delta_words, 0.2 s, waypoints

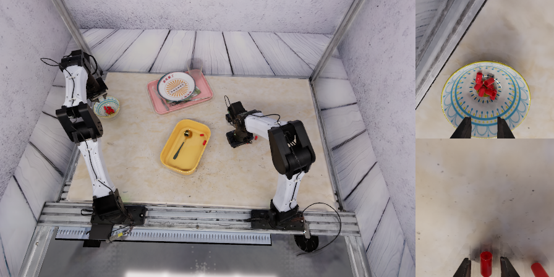R 135 931 494, -6 99 14, 92 0 38, 26. L -481 842 674, -5 99 16, 82 -6 58, 22. Camera 951, 1 87 48, 100 -1 0

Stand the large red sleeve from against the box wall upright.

R left 6 up 35 away 16 tipaway 28 tipleft 11 open 1 L down 1 tipaway 0 open 1
